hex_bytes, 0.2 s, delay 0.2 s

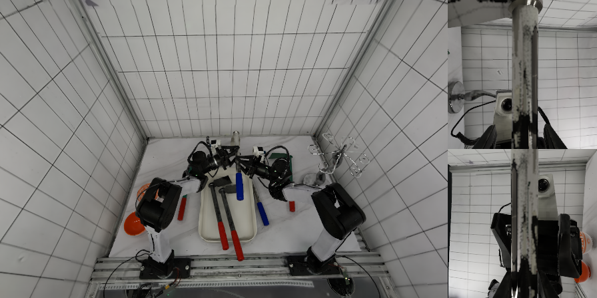R 55 640 473, -91 -15 38, -16 99 3, 21. L 55 642 523, 89 -14 43, -14 -99 -2, 43. Camera 896, -1 77 64, 100 1 0

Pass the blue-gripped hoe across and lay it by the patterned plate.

800800800800800800FFF8047FF8047F380680BFFF
